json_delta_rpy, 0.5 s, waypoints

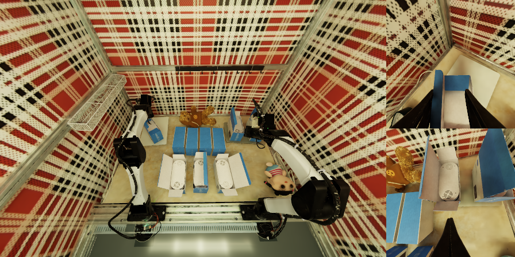R 407 -292 207, 68 4 -74, -10 -99 -14, 0. L 560 412 197, 51 49 -71, 60 -79 -11, 53. Camera -50 53 799, 63 0 -77, -1 -100 -1

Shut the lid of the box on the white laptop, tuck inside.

{"right": {"position": {"x": 0.0, "y": -0.1, "z": 0.3}, "rotation": {"roll": -0.2, "pitch": -0.4, "yaw": 0.5}}, "left": {"position": {"x": -26.3, "y": 27.4, "z": -38.9}, "rotation": {"roll": 13.5, "pitch": 12.3, "yaw": 2.5}, "grip": 0.58}}
